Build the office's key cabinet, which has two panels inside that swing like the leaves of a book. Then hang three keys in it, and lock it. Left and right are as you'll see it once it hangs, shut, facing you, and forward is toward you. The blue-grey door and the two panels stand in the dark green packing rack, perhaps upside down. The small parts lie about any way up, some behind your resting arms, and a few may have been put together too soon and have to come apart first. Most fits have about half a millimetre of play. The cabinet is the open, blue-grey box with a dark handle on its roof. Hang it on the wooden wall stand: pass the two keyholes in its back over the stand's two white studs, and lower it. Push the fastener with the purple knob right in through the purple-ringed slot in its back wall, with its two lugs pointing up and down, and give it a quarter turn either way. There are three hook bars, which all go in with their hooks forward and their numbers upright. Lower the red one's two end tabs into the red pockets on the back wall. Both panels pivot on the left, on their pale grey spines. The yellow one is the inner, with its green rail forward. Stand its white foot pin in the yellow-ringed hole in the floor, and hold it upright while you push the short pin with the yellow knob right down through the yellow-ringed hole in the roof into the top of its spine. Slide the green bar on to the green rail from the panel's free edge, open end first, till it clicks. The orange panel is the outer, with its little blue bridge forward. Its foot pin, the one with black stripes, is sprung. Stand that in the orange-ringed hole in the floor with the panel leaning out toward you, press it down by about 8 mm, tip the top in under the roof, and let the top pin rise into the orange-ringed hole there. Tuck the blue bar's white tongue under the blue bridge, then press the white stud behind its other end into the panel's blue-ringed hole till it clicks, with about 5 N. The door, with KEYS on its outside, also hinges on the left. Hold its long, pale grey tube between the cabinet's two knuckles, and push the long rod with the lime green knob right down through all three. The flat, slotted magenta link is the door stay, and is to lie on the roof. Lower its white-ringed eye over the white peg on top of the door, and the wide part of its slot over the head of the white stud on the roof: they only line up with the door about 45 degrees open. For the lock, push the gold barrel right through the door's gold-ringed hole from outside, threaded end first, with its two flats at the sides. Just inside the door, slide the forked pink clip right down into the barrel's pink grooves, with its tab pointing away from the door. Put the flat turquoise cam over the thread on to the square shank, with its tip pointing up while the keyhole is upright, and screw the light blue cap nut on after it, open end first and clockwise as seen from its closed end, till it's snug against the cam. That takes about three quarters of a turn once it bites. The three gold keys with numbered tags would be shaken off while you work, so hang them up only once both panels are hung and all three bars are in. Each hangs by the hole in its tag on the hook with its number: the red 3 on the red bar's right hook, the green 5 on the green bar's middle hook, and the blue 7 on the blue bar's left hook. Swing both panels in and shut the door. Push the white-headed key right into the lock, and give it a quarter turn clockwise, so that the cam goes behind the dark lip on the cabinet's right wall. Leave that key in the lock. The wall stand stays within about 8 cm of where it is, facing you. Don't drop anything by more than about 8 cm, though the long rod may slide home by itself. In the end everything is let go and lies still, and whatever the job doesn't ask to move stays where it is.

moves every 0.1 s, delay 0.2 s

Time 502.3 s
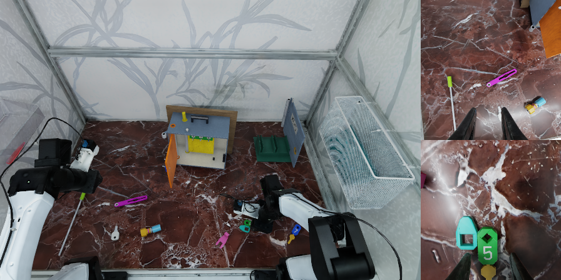C550 R548724334474596508530501595041 L415669350510585552598500481029

R502506494
R502505495
R501503498
hold
R500500500500500500460
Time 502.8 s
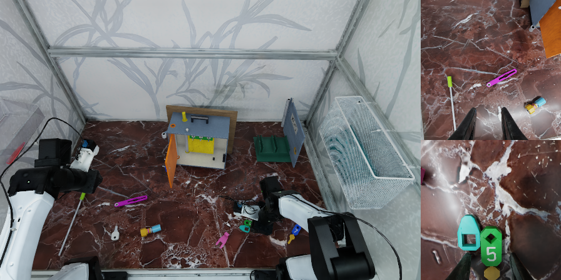C550 R548725333475597507530501595041 L415669350510585552598500481029

R500500501500500500460
R500500501501500500480
R500500500500500500480
R500500500500500500480
hold
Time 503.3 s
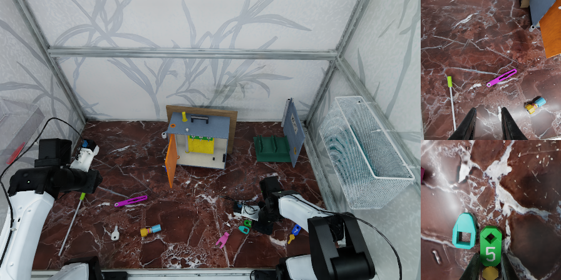C550 R548725333475597507530501595021 L415669350510585552598500481029

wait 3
R501495497499500500490
R502490493497500500490
R500481505502501500490
R499471521509502500490
R493471538516502500490
R488476546519502499490
R487482544518502499490
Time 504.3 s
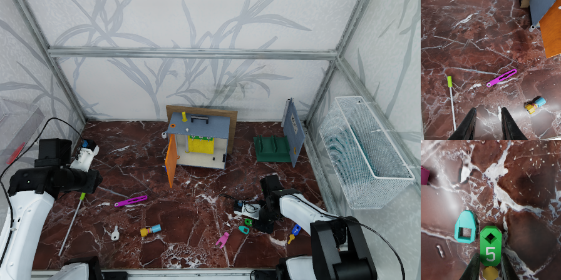C550 R548721336476596512531496595021 L415669350510585552598500481029

R484484547519504499490
R482484552521505499490
R480484552521505499490
R478482554523506500490
R477480556524507501490
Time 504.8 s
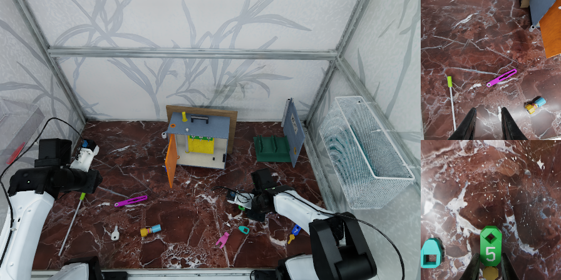C550 R542719349479593529531478593021 L415669350510585552598500481029

R479480551522507502490
R477477552524509504490
R474475553526510505490
R477476546522509505490
R476474546523511507490
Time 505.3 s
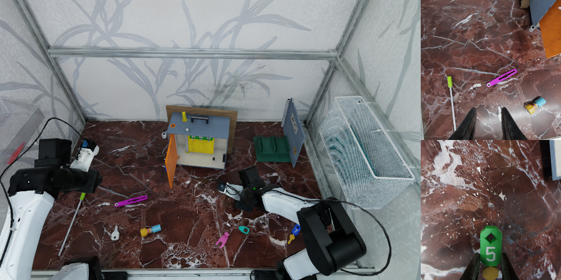C550 R534718362483585549535458584021 L415669350510585553598500481029

R474471549526512508490
R470469550528514510490
R469468549528515512490
R471463548529516515490
R473460546529516517490
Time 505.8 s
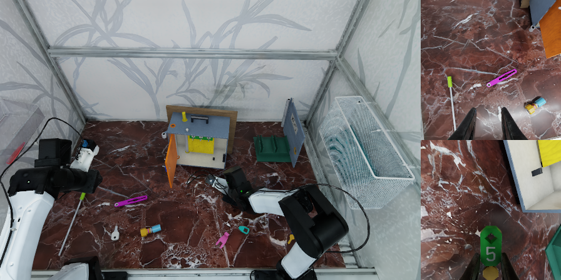C550 R524717373486572568544443570021 L415669350510585553598500481029

R474460542528516518490
R475460538528516519490
R477460535527516521490
R479460532526516522490
R481460529525516524490
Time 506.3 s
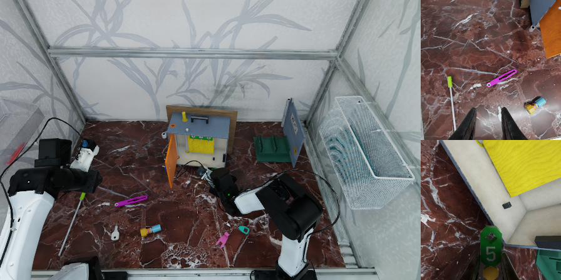C550 R514713383489551585560436547021 L415669350510585553598500481029

R482459526525515524490
R484461523524515525490
R486462520523514526490
R488463518523513527490
R489464516522513527490
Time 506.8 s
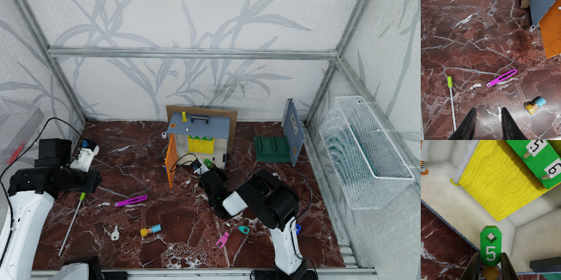C550 R507708390494530595578442523021 L415669350510585553598500481029

R490465514521512528490
R490466512521511528490
R492468510520510528490
R493470508519510528490
R494472506519509529490
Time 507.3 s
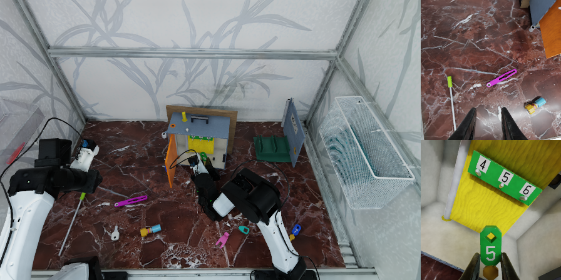C550 R502703394500510600592461504021 L415669350510585553598500481029

R493472506518508529490
R493476505516506527490
R494478505515504524490
R496482508512503518490
R499485510509502513490
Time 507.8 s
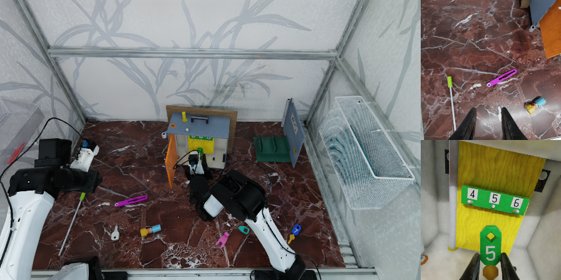C550 R497698397507494600599487493021 L415669350510585552598500481029

R500487510506501510490
R502488511505502508490
R503489511504502506490
R504490512504502505490
R507493513503502504490
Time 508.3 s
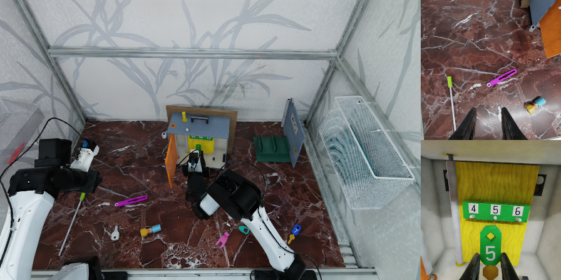C550 R495695399508489599600496492021 L415669350510585552598500481029

R506494512502502503490
R504496509502501502490
R502497507
R501497506
R501496506
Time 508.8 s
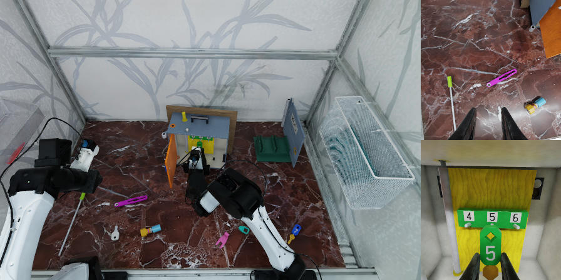C550 R497694400510488599599498490021 L415669350510585552598500481029

R501496506
R501497505
R501498503
hold
R500498500
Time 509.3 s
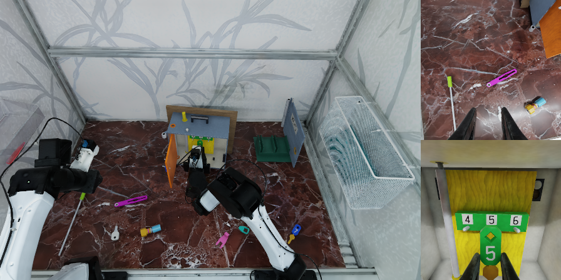C550 R497694402510487599599498490021 L415669350510585552598500481029

R500498499
R500498499
R500498500
hold
hold
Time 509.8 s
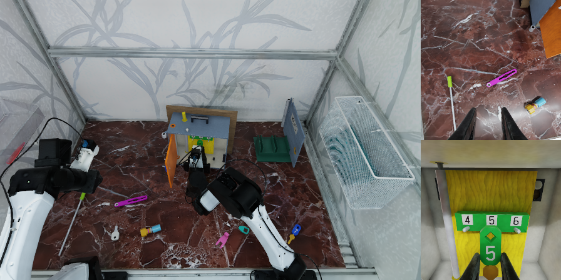C550 R497694402510487599599499490021 L415669350510585552598500481029

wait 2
R501500501501501501490
R501499503
R501499503
R502499502
R502500501
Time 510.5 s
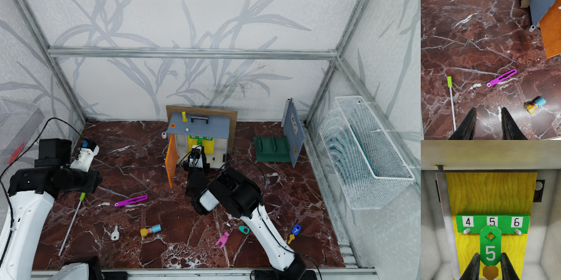C550 R497693403510486598599500490021 L415669350510585552598500481029

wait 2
R502501502
R502502504
R502503506
R501504508
R500504507
R499504507
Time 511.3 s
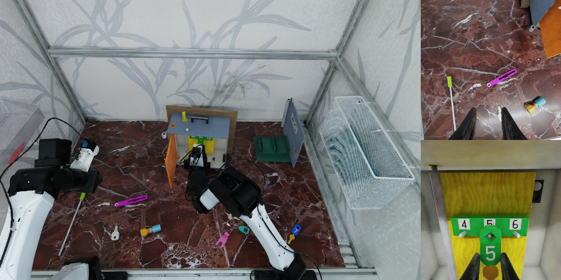C550 R498693404511485598599501489021 L415669350510585552598500481029

R499503505
R499503503
R499503502
R499503502
R499503502
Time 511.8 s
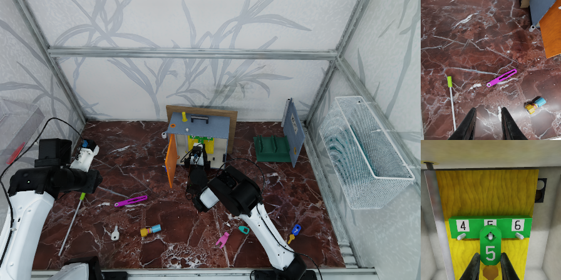C550 R498694406511485598599501489021 L415669350510585552598500481029

R500503502
R500503501
R499503500
R499502500
hold
hold
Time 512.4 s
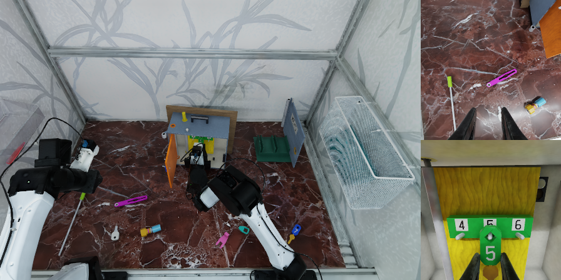C550 R498694406511486598599501489021 L415669350510585552598500481029

hold
hold
R500500499500500501514
R500500499500500500509
R500500499500500500507
hold
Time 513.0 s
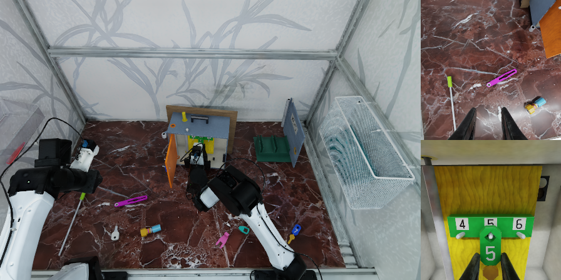C550 R498694406511486598599501489031 L415669350510585552598500481029

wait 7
R500499493501501501500
R500498486
R499501477499502501500
R496502470497502501500
R488486463494501503500
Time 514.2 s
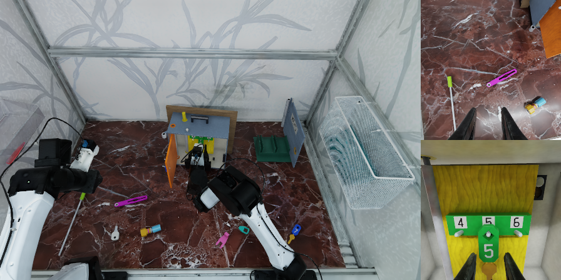C550 R499696404511487598599500489029 L415669350510585552598500481029

R484467459492500505500
R482446457492498509500
R481438456492497510500
R482448455490496508500
R482461455488495505500
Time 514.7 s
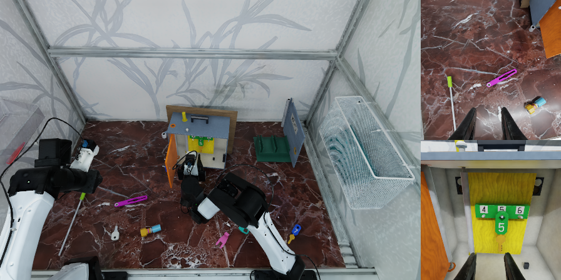C550 R490686388505496600600504495029 L415669350510585552598500481029

R479471452486492502500
R477474450486490500500
R476483454486489497500
R477488462488489496500
R483494474490491496500
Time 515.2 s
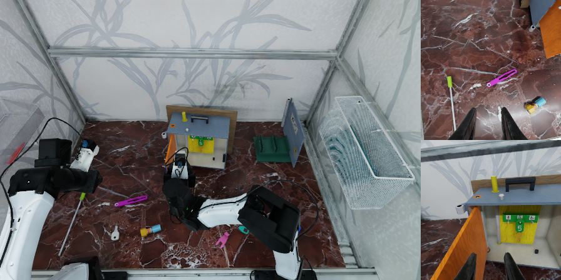C550 R478671369491509599599510509029 L415669350510585552598500481029

R487504482491493494500
R489506487492494494500
R488504489494495496500
R490501492496496498500
R493500498498498499500
